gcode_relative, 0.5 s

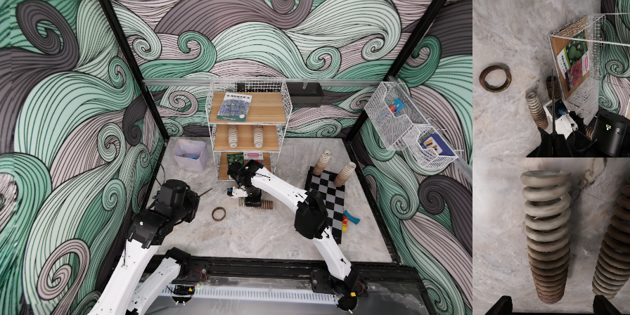R 296 20 87, 10 -19 -98, 99 -1 10, 65. L 204 245 246, 67 -19 -71, 69 -19 70, 3. Camera -101 60 897, 61 7 -79, 8 -100 -2

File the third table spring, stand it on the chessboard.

T1 G91 G1 X-1.2 Y1.9 Z-28.5 A-0.1 B0.3 C1.0 S65.5
T2 G91 G1 X0.0 Y0.0 Z0.0 A0.0 B0.0 C0.0 S0.0
